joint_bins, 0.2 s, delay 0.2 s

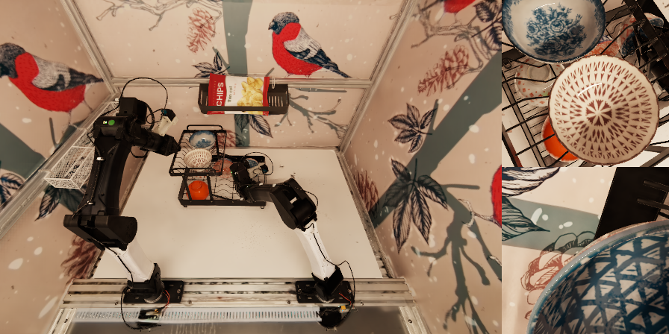R joints 39 133 87 25 40 88, 535 -10 97, 95 -6 -29, -30 -26 -92, 45. L joints 0 100 125 -80 23 18, 396 235 343, 51 -38 -77, -46 -88 13, 18. Camera -139 -32 861, 65 -1 -76, 0 -100 1

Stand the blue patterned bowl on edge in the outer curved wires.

130 125 123 129 130 129 127 128 128 128 128 128 128 49
